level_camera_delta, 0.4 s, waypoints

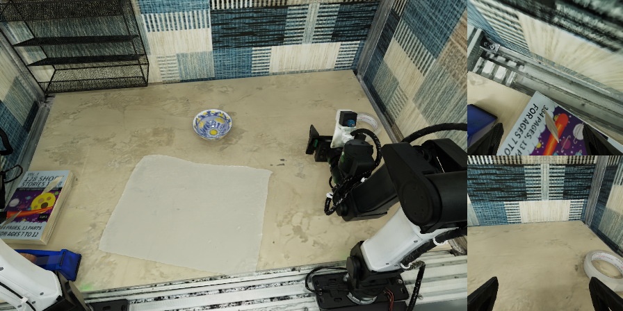R 250 594 532, 1 12 99, 100 2 -1, 92. L -570 619 307, -42 88 -23, -48 0 88, 82. Camera 718, -1 80 60, 100 1 0

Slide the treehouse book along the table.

R500500500 L480552489496488499501
